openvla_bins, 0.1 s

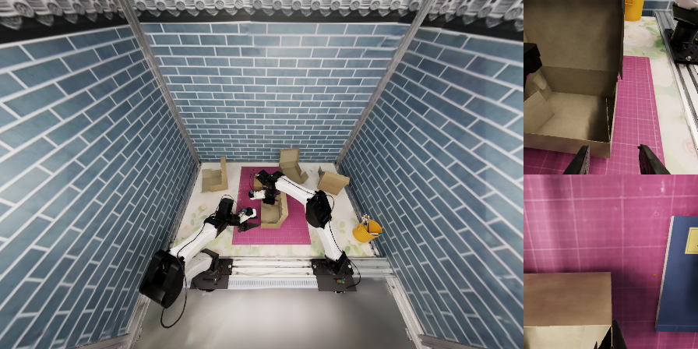R 26 173 910, -18 63 75, 1 -76 65, 2. L -33 249 773, 90 19 38, 11 75 -65, 41. Camera 884, 1 -64 -76

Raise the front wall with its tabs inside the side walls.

128 128 128 128 128 128 0 128 128 128 128 128 128 109
